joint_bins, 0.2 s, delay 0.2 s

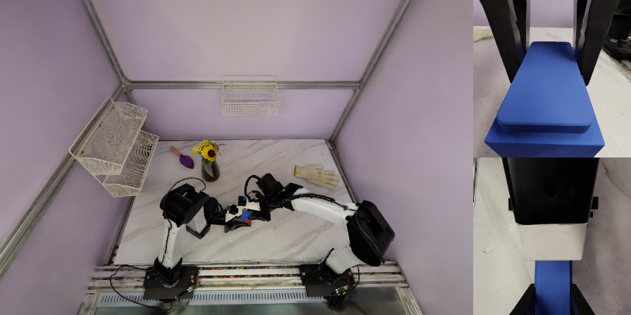R joints 41 90 58 -32 -25 -41, 213 -12 97, 0 56 -83, 100 -3 -2, 31. L joints -31 121 24 72 57 20, 213 9 32, -1 -97 -22, -100 1 2, 31. Camera -127 59 890, 64 -2 -77, -2 -100 1

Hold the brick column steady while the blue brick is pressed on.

128 129 128 128 127 128 141 128 129 128 128 128 127 142
